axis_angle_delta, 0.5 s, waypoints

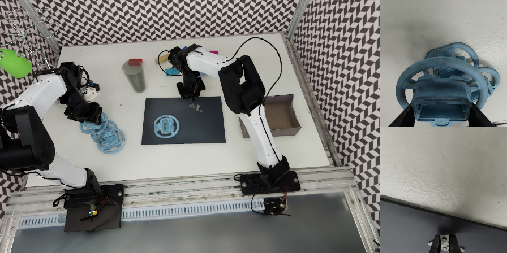R 369 -59 24, -2 -1 -100, 26 -97 1, 8. L 259 318 88, -1 0 -100, -26 -97 1, 59. Camera -182 -31 836, 46 -1 -89, -7 -100 -2

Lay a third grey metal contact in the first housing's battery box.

right position: -3.5 3.4 5.4; rotation: -0.02 0.04 -1.00 0.7; gripper: 0.2
left position: 0.0 0.0 0.0; rotation: 0.01 -0.99 0.16 0.1; gripper: 5.2
